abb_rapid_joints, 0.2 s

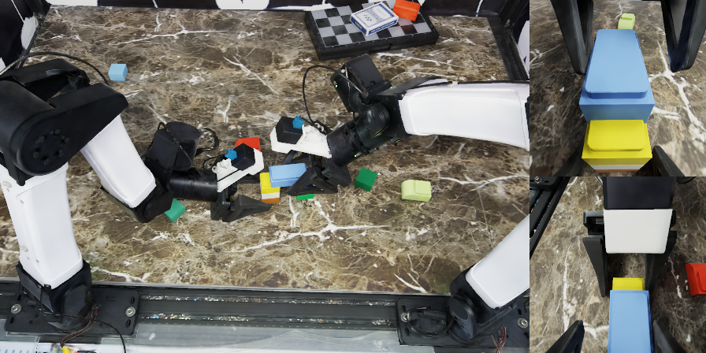R joints 32 93 51 -27 -44 -58, 217 -37 80, -14 72 -67, 99 14 -5, 56. L joints -34 110 22 54 43 25, 219 17 17, 12 -91 -40, -99 -13 0, 55. Camera -152 -1 689, 52 2 -86, 3 -100 0
T_ROB_R: MoveAbsJ [31.9,93.0,50.5,-27.3,-43.9,-58.1], vmax, fine, tool0;
T_ROB_R: g_MoveTo 55.8;
T_ROB_L: MoveAbsJ [-34.3,109.9,22.1,53.9,42.8,25.4], vmax, fine, tool0;
T_ROB_L: g_MoveTo 55.3;

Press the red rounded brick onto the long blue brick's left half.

T_ROB_R: MoveAbsJ [31.1,87.8,55.5,-36.7,-41.4,-50.0], vmax, fine, tool0;
T_ROB_R: g_MoveTo 56.3;
T_ROB_L: MoveAbsJ [-28.8,96.7,21.0,28.7,46.7,33.5], vmax, fine, tool0;
T_ROB_L: g_MoveTo 56.4;
